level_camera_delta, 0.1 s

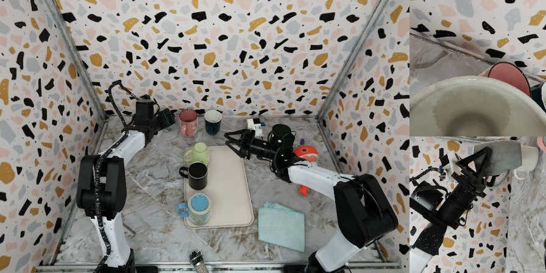R 93 633 516, -90 11 41, 15 99 8, 47. L -163 695 676, 23 54 81, 87 -49 8, 80. Camera 882, 1 77 64, 100 -1 0

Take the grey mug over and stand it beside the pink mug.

R500500500500500500501 L485526515491505530459
